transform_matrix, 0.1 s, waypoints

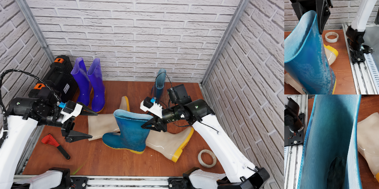R 191 -72 313, -1 83 -55, 98 -10 -16, 37. L 152 133 364, -2 -96 -29, -100 3 -1, 90. Camera -111 -42 868, 64 -3 -77, 0 -100 4
right matrix: 0.183 0.983 -0.006 0.191 0.543 -0.096 0.834 -0.072 0.819 -0.156 -0.552 0.313; gripper: 0.037
left matrix: -0.020 -1.000 -0.022 0.152 -0.291 0.027 -0.956 0.133 0.956 -0.013 -0.292 0.364; gripper: 0.090

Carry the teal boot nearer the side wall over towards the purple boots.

right matrix: 0.006 0.996 -0.088 0.166 0.447 0.076 0.891 -0.058 0.895 -0.045 -0.444 0.333; gripper: 0.000
left matrix: -0.014 -1.000 -0.012 0.152 -0.298 0.016 -0.954 0.133 0.954 -0.010 -0.298 0.364
